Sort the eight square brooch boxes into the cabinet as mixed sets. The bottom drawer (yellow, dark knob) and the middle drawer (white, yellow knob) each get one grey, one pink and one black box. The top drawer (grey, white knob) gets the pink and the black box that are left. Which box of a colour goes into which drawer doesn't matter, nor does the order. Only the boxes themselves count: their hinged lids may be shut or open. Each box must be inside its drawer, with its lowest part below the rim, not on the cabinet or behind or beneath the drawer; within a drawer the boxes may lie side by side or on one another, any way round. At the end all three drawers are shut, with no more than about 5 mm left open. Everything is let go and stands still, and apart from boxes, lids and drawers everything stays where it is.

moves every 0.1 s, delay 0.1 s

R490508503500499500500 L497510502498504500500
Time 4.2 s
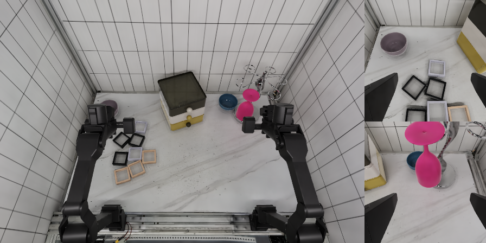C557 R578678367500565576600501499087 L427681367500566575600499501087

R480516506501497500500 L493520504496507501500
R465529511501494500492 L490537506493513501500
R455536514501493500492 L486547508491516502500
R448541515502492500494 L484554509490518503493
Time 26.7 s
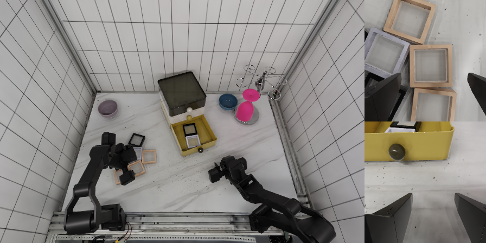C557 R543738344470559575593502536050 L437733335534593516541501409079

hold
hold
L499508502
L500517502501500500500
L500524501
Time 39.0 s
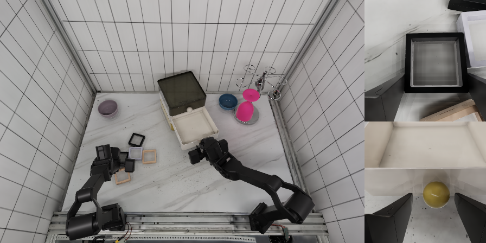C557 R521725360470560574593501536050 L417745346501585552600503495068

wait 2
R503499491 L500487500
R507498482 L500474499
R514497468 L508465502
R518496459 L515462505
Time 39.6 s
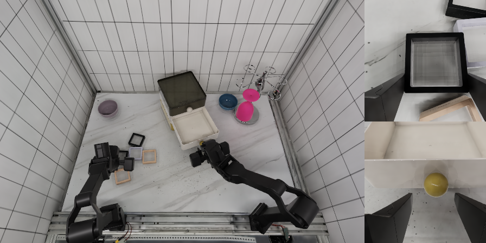C557 R523724355470560574593502536050 L418739346501586552600502494068

R520496455 L533462511501501499500
R519495456499500500500 L548463516
R515497467 L557466519500502499500
R511498477 L558467520
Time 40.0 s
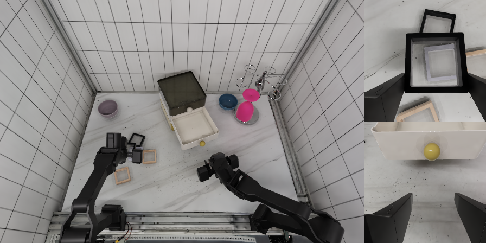C557 R530721338470560574593502537050 L432725351502585552600502493068

R506499490 L558470520500502499500
R502500496 L559471520
L559476521501501499500
L561479521501502500500
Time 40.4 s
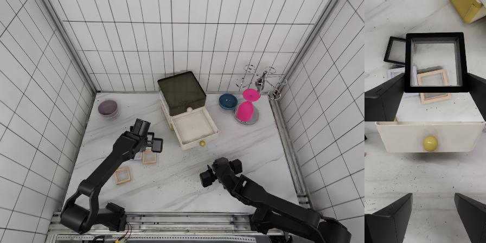C557 R532721334470560574593502536050 L456713359503585552599502490068

L562484522
L563487523500502499500
L563492523
L563495523500502499500
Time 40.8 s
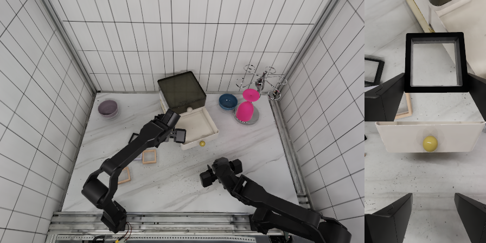C557 R532721334470560574593502536050 L481708368505585552599502488068

L561497523
L560497522501502499500
L545497517
L532497512
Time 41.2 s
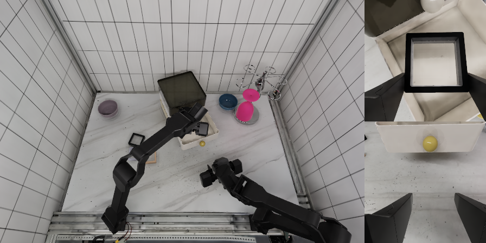C557 R532721334470560574593502536050 L505708376506585552599502485067

L515499506
L505499503
hold
hold
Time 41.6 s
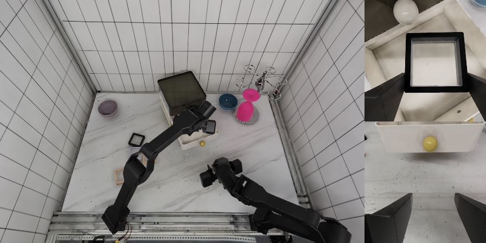C557 R532721334470560574593502536050 L511708378506585553599502485068

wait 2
L500511500
L500524500
L501534504
L501536508
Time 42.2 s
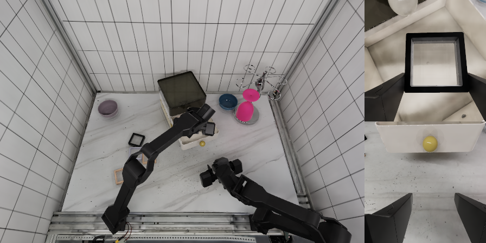C557 R532721334470560574593502536050 L511714379506585553599502485068

L502526516
L504516522
L503505524
L503504521
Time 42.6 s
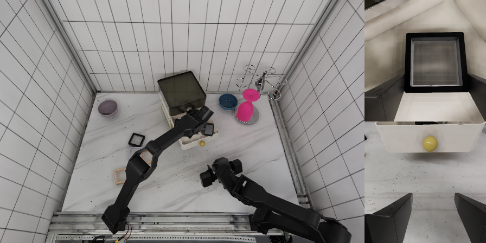C557 R532721334470560574593502536050 L512723385506585553599502485068

L502502512500500501514
L501501504500500500513
L501499500500501500509
hold
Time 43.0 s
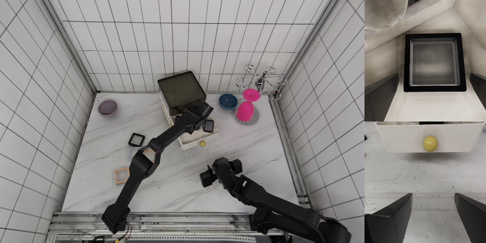C557 R532721334470560574593502536050 L512724389506585553599502485081

hold
hold
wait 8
L499498489
L497496477
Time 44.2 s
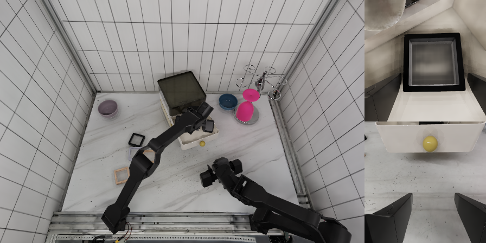C557 R532721334470560574593502536050 L512724389506585552599503484079

L498485472
L497475475
L487470480499505500500
L478469484498511501500
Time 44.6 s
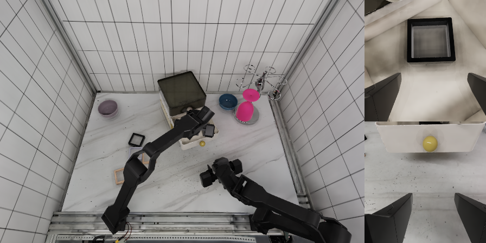C557 R532721334470560574593502536050 L511717379507585552599503483079

L462479481497522502500
L450488476497529503500
L446501474496533504500
L448505475497534504500
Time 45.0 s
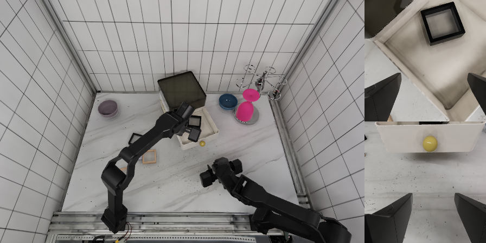C557 R532721334470560574593502536050 L495709371520588543589503454079

L451515476497534504500
L453519478497533505500
L455528479497533506500
L457534479497533506500
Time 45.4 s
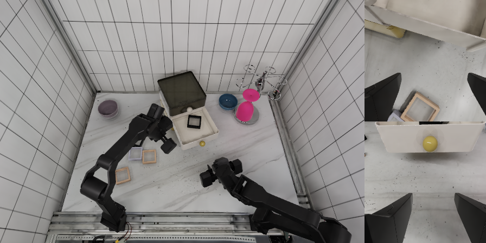C557 R532721334470560574593502536050 L475715363532591526558502419079

L460539481498532505500
L462540482499530505500
L471532487499523504500
L480522491500516503500
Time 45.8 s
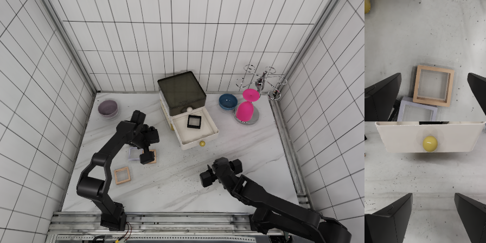C557 R532721334470560574593502536050 L459729355535593508519501402079

L491510495500507502500
L497504498500503501500
hold
hold
